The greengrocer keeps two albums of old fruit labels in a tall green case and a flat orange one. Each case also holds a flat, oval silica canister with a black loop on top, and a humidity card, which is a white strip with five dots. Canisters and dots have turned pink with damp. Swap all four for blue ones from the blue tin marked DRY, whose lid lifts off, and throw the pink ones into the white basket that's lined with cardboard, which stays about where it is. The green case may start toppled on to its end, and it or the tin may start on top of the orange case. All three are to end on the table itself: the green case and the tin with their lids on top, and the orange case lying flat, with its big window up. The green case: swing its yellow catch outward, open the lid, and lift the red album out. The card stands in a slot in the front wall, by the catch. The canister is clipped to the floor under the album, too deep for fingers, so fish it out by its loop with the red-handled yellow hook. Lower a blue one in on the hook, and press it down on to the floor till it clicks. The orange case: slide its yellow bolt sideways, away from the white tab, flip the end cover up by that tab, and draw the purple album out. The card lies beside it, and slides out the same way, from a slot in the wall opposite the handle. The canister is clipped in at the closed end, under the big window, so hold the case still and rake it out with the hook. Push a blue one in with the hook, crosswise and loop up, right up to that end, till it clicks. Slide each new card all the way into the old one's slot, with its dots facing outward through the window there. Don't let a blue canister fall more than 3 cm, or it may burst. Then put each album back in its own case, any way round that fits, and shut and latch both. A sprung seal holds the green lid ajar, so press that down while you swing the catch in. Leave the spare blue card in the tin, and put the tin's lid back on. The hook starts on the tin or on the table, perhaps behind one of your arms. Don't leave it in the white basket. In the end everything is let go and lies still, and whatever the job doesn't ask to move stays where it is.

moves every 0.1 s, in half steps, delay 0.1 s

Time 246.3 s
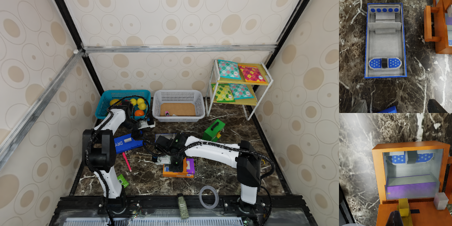C551 R512697319495600501505499600000 L475690363563577500503498400065

R546502486497498498500
R567492483495498507500
R583476485498496520500
R582456491500496532500
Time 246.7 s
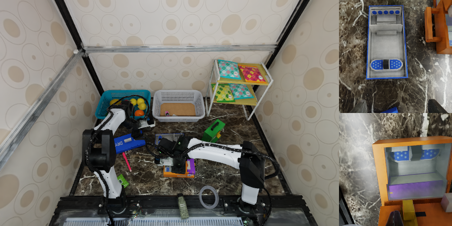C551 R517699317494600501505499600000 L475690363564577501503498400065

R581470493499494536500
R574490491499492536500
R567514488499490536500
R561526486500490539500
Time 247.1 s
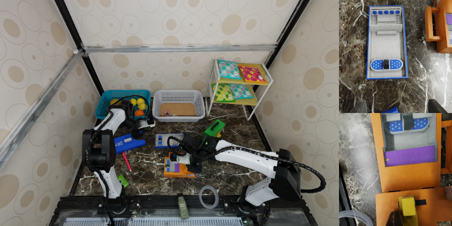C551 R531695318476597503508499600000 L475690363564577501503498400065

R548538487500488539500
R537542489502486540500
R516546494503486541500
R503544495505486542500
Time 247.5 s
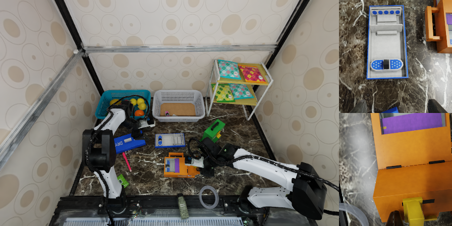C551 R543703316462593503510501600000 L475690363564577501503498400065

R491530496507486536500
R480520498508486535500
R473512501509486533500
R476514500507488529500
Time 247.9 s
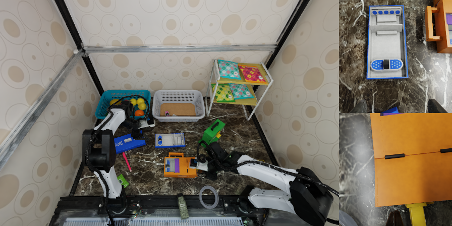C551 R545711316451587503508502600000 L475690363564577501503498400065

R480514498505490525500
R482510497502490521500
R483510496502492518500
R485510494502492518500
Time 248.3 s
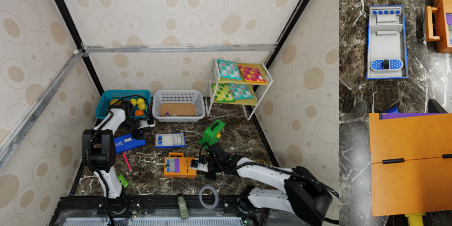C551 R543714316443582504507500600000 L475690363564577501503498400065

R484512491501492516500
R484512491501492516500
R486506493501494513500
R487498494501494513500
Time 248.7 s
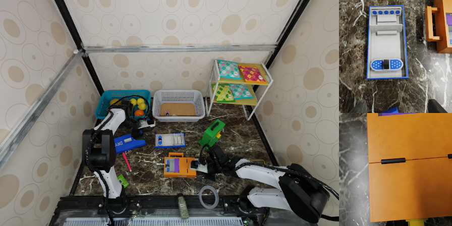C551 R542717316440580504506500600000 L475690363564577501503498400065

R487492494501494513500
R487492494499494512500
R487492494499494512500
R490492493499494509500
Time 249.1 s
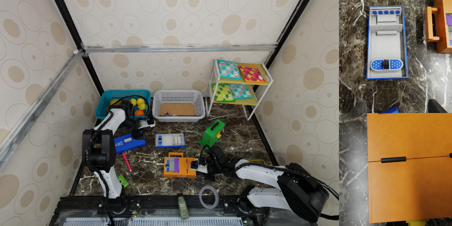C551 R542717316439579504506499600000 L475690363564577501503498400065

R490494493499494509500
R493496495498494506500
R495498497
hold
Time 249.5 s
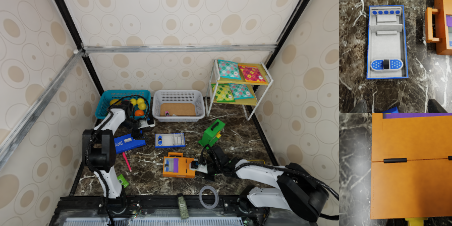C551 R541716316436577503504500600000 L475690363564577501503498400065

hold
hold
hold
hold
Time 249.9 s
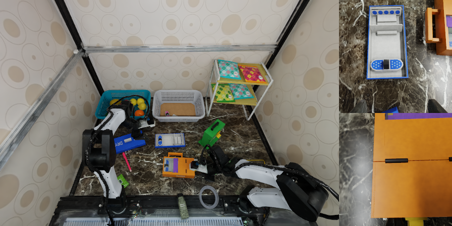C551 R540716316435576502503500600000 L475690363564577501503498400065

R502498504
R502496511501498498500
R504496519
R502496528
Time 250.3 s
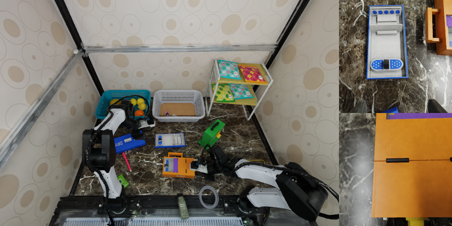C551 R540716316435576501502500600000 L475690363564577501503498400065

R502496533
R503496534
R502494526
R503494517
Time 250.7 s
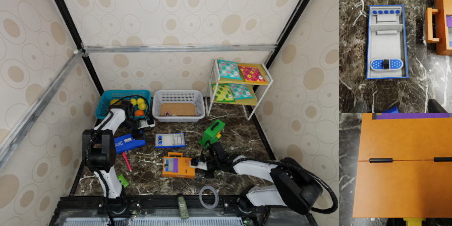C551 R540716320435576501502500600000 L475690363564577501503498400065

R503496507
R503496507
R513476502
R526456498
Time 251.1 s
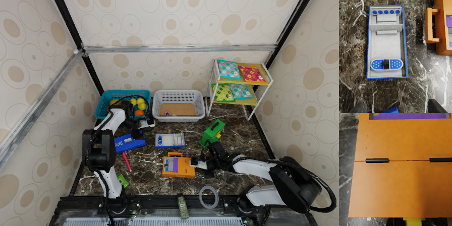C551 R541716321435576501501500600000 L475690363564577501503498400065

R533440494
R537436485
R540444474495500494500
R544450467491498492500
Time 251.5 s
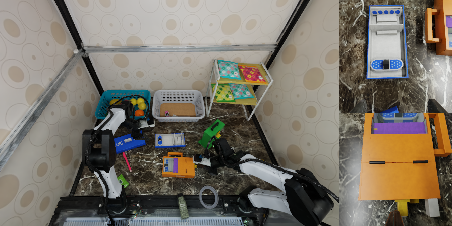C551 R544706322433574505503496600000 L475690363564577501503498400065

R535470471488498492500
R524488475488498492500
R516504477488498492500
R513504482492500494500
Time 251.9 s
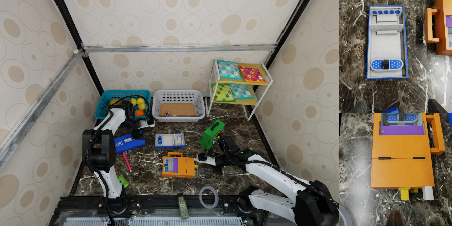C551 R547701320434575503502497600000 L475690363564577501503498400065

R508502488495500497500
R506500492
R506500495
R504498498
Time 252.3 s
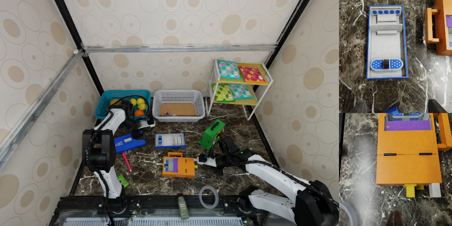C551 R548701318435576501501500600000 L475690363564577501503498400065

hold
hold
hold
hold
